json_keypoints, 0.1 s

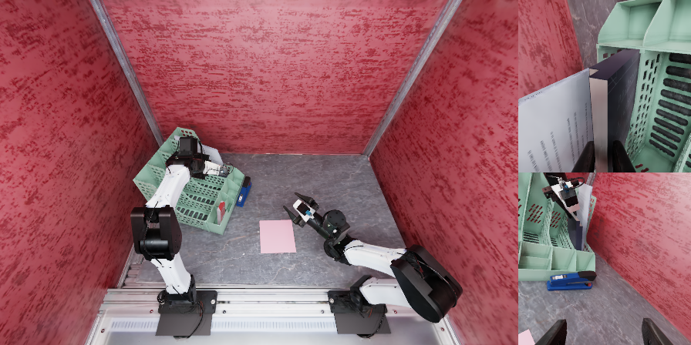R 307 -76 200, 73 68 -2, 61 -65 45, 61. L 493 278 197, 65 -18 -74, -71 20 -67, 13. Camera -120 64 894, 64 -1 -77, 0 -100 1
{"right": {"points": [219.4, -157.8, 201.5, 282.4, -49.9, 181.3, 331.8, -102.1, 217.8]}, "left": {"points": [415.3, 299.8, 285.2, 481.5, 281.5, 185.4, 505.1, 274.8, 207.8]}}

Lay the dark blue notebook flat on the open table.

{"right": {"points": [219.3, -157.6, 201.5, 282.7, -50.1, 181.6, 331.6, -101.7, 217.6]}, "left": {"points": [383.0, 304.4, 342.8, 457.7, 283.6, 250.7, 471.4, 279.7, 264.8]}}
